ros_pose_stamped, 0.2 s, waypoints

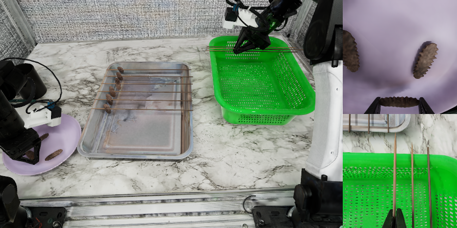R 479 -240 124, 11 53 -84, 99 -7 8, 2. L 152 330 40, -9 4 -100, -57 -82 1, 43. Camera -124 -39 500, 66 2 -75, 0 -100 -2
right_pose: {position: {x: 0.4789, y: -0.2396, z: 0.1238}, orientation: {x: -0.694, y: -0.661, z: -0.232, w: 0.162}}
right_gripper: {position: 0.0016}
left_pose: {position: {x: 0.1520, y: 0.3301, z: 0.0401}, orientation: {x: -0.954, y: 0.296, z: 0.048, w: 0.008}}
left_gripper: {position: 0.0429}

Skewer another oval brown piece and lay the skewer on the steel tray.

right_pose: {position: {x: 0.4718, y: -0.2381, z: 0.1401}, orientation: {x: -0.693, y: -0.663, z: -0.234, w: 0.160}}
right_gripper: {position: 0.0000}
left_pose: {position: {x: 0.1575, y: 0.3284, z: 0.0627}, orientation: {x: -0.950, y: 0.310, z: 0.042, w: 0.018}}
left_gripper: {position: 0.0421}
